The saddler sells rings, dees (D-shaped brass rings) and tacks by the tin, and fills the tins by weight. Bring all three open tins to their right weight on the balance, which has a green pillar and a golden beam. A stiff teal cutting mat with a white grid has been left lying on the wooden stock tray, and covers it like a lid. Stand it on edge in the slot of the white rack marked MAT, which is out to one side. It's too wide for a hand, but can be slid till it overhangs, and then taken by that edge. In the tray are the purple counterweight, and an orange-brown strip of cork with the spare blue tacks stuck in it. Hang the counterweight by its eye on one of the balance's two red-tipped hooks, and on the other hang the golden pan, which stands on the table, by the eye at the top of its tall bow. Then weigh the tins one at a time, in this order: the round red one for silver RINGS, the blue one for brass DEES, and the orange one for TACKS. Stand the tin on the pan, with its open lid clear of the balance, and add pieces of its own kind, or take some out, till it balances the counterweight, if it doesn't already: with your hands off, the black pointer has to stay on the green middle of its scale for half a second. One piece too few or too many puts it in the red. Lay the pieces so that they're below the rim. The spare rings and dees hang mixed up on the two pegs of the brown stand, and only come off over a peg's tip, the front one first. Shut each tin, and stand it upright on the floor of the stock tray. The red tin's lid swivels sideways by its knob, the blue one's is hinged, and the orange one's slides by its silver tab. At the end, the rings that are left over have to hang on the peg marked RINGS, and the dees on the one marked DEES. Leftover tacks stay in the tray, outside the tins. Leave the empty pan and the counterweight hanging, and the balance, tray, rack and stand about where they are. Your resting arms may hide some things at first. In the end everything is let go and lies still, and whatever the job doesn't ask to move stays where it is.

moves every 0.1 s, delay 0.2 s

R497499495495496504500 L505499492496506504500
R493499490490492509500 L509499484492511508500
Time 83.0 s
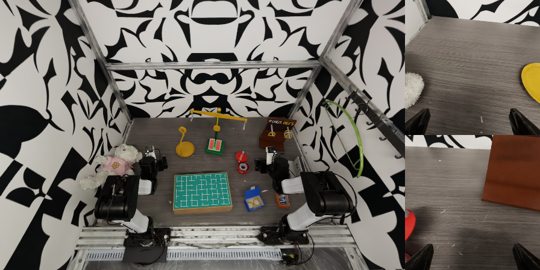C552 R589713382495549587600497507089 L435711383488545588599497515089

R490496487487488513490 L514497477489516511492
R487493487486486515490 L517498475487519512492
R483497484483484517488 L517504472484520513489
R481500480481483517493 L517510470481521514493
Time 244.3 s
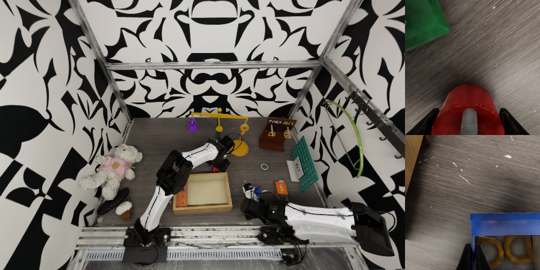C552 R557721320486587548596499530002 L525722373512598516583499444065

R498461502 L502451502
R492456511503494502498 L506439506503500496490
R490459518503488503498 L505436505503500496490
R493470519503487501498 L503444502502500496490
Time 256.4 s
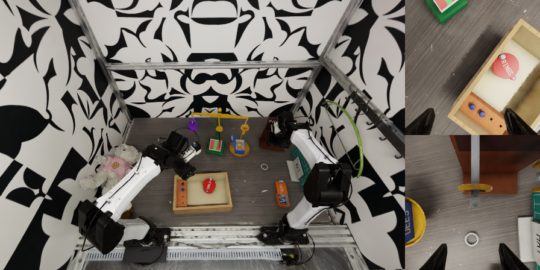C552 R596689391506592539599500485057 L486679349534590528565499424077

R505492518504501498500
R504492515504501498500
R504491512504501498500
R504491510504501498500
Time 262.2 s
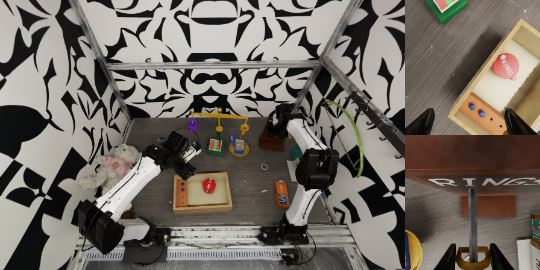C552 R599689405508592539599498483035 L486679349534590528565499424077

R487487477514490505490
R483489484518485507490
R480487494522481509490
R479487503525479510490
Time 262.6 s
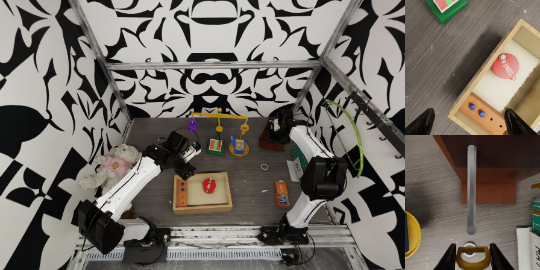C552 R597690393503591542599501489035 L486679349534590528565499424077

R480487506525479510490
R478486507526478510490
R476484508526477510490
R475483506527477510490
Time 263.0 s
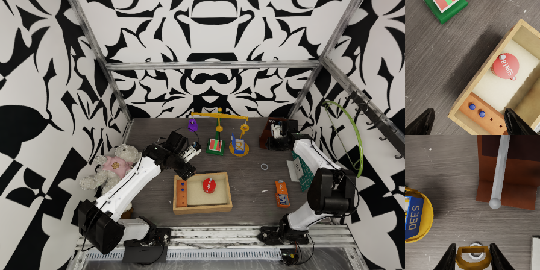C552 R593693391487583554599511507035 L486679349534590528565499424078

R475482505527477509490
R475481504528477509490
R475480504528476509490
R475480503528476509490
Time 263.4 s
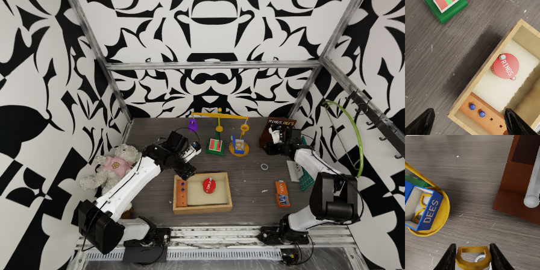C552 R587695390468571563594518528035 L486679349534590528565499424078

R474479502528476509490
R474481500528476509490
R475484499527476509490
R476488498525476508490
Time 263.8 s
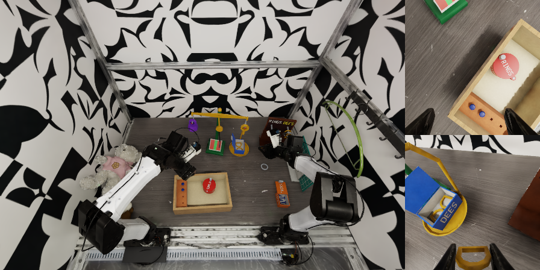C552 R582694389450554568585518549035 L486679349534590528565499424078

R477489496525476508490
R476488496525475508490
R476488495525475508490
R475488496525475507490
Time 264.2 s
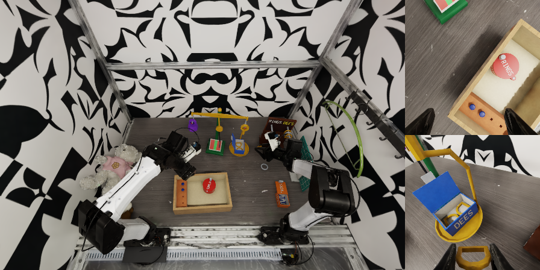C552 R576696390433537564573515567035 L486679349534590528565499424078

R474488496524476507490
R479487495519481505490
R481485498515487503490
R483482500512491502490
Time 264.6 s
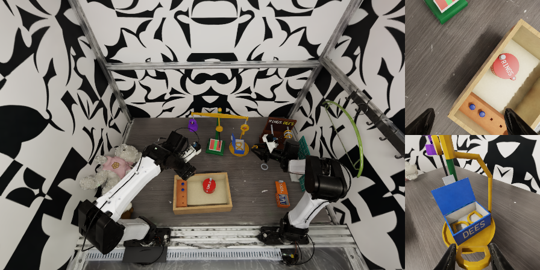C552 R571698390420523556558508581035 L486679349534590528565499424078

R483485502509493501490
R484490502506495501490
R486493502503496501490
R487494503503497501490
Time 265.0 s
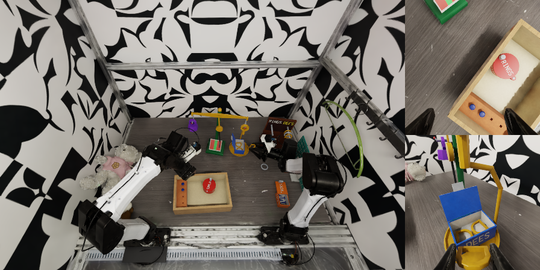C552 R568695391417518553554501584035 L486679349534590528565499424078

R487495504502498501490
R490496503
R493496502
R495495501
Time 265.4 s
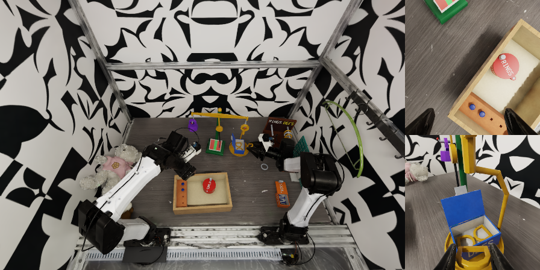C552 R565695392416518551552501585035 L486679349534590528565499424078

R496494501
R496494501
R496494500
R496495500
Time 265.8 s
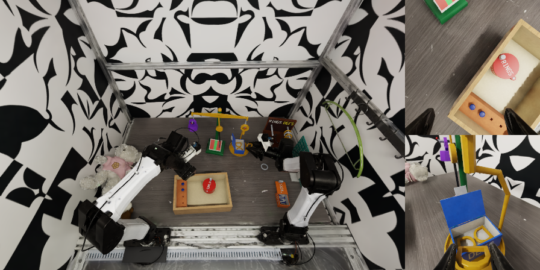C552 R565695392416518552553501585035 L486679349534590528565499424078

R497497500
R499498500
hold
hold
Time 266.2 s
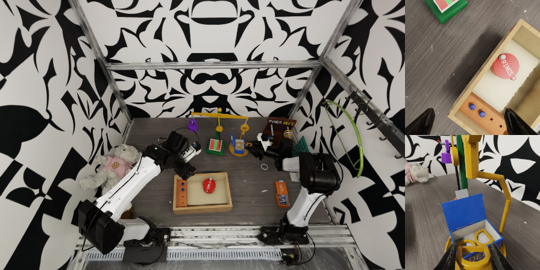C552 R564694393416517551552500585035 L486679349534590528565499424078

hold
R493500503
R486500506
R480502510500500501490
R481505511
R488505509
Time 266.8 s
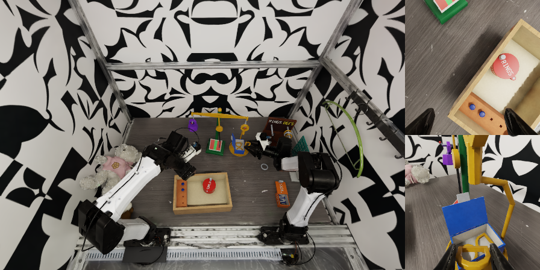C552 R560693394415516550550500586035 L486679349534590528565499424078

R492505508
R494504508
R494505508501501500490
R496505506
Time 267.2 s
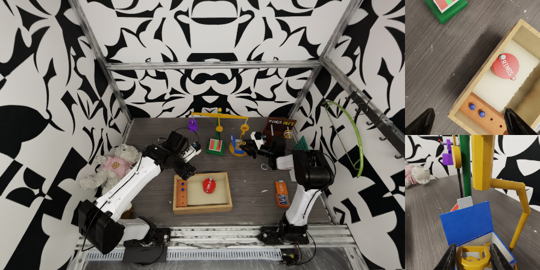C552 R555695396415516550550500586035 L486679349534590528565499424078

R497506504
R498506503
R497507503
R498507503
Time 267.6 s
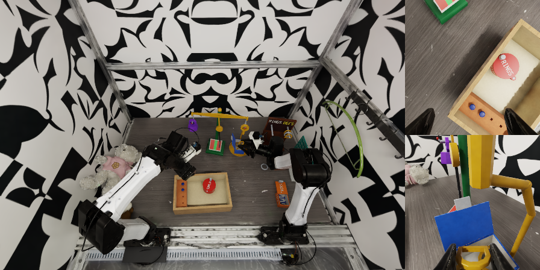C552 R554697397414515550550500586035 L486679349534590528565499424078

R499507503
R500505502
R500503502
R500502501500501500514
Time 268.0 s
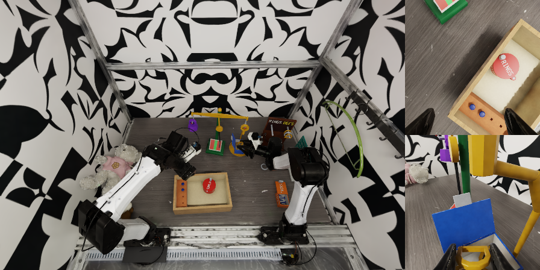C552 R553699397415515550550500586035 L486679349534590528565499424078

R500502501500501500510
R501502501500501500507
R501503501
R500503501
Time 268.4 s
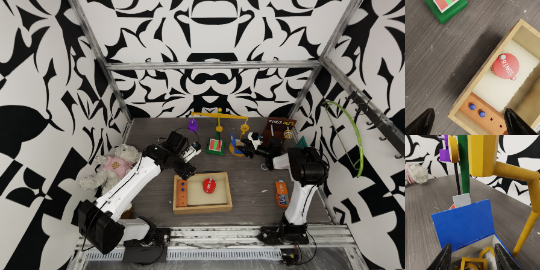C552 R553698398415515550550500586046 L486679349534590528565499424078

R500502500
hold
hold
hold
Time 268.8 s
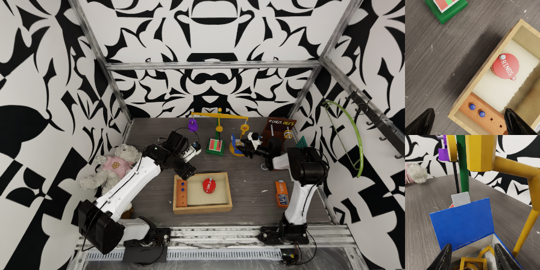C552 R553699398415515550551500586046 L486679349534590528565499424078

hold
R506494496
R511487493
R520480487
R526472481
R532473482496505498500
R531480482491510497500
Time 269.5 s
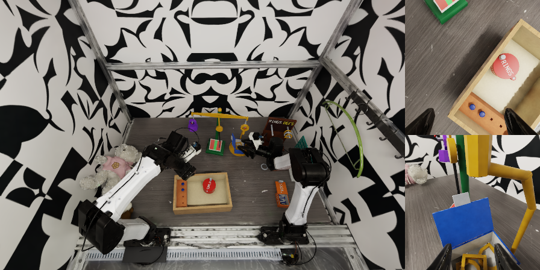C552 R557695396416515551552501585046 L486679349534590528565499424078

R530490483486514495500
R532499486483518494500
R536505489481520493504
R538510489479521493505
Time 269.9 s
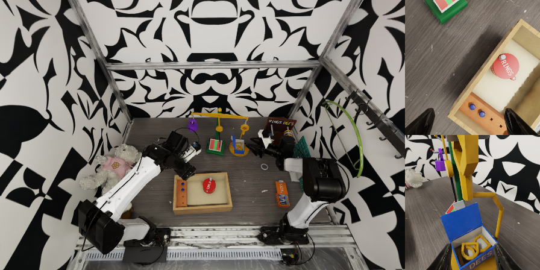C552 R566687393423521560562504578046 L486679349534590528565499424078

R540511488479521493506
R540510488479521493500
R540505488480521492500
R540500490481521491500
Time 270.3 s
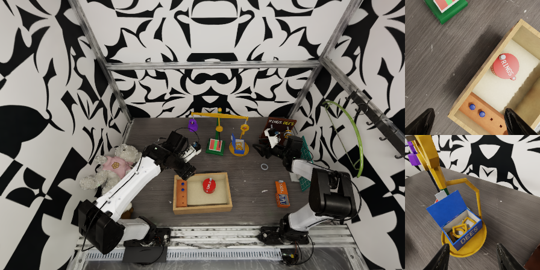C552 R578688390440540570579514560052 L486679349534590528565499424078

R540498490482520491505
R540498489481520492505
R541500487480521492500
R540500486480521492500
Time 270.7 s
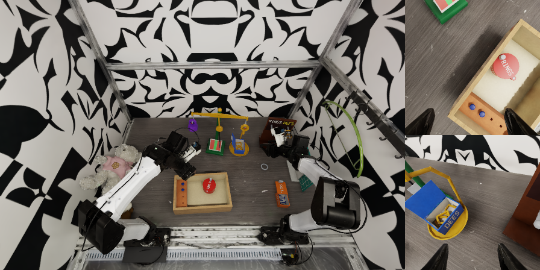C552 R588687390456554572589515543056 L486679349534590528565499424078

R540498485480521492500
R540497484480520492500
R541496484480520492500
R541499483479521492500
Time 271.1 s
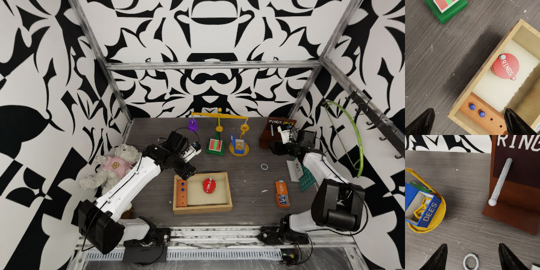C552 R599686388475569568597513522056 L486679349534590528565499424078

R540504484478521493500
R539507484477521493500
R537507488478520493500
R532505491479519494500
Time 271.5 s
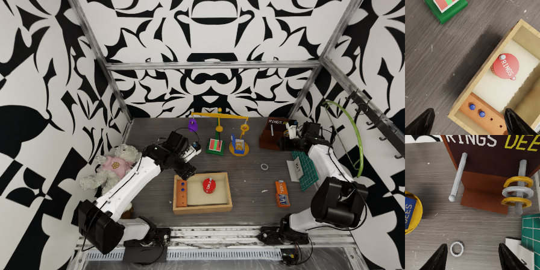C552 R610684388494581559600507502056 L486679349534590528565499424078

R525505491483515495500
R516505493488510497500
R509506495492506499500
R506504499495503500500
